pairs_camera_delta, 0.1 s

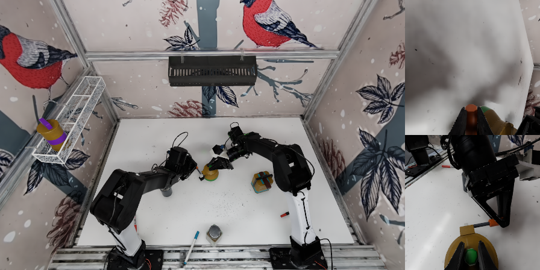R 38 146 912, -85 51 12, -34 -72 61, 14. L -41 144 957, 44 -2 90, 60 -73 -31, 12. Camera 883, -1 -64 -77

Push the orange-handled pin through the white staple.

R: position x=+0 y=+0 z=+0 grip=-7 | L: position x=-1 y=+4 z=+1 rotation rx=-0.4 ry=-0.1 rz=-0.1 grip=-7
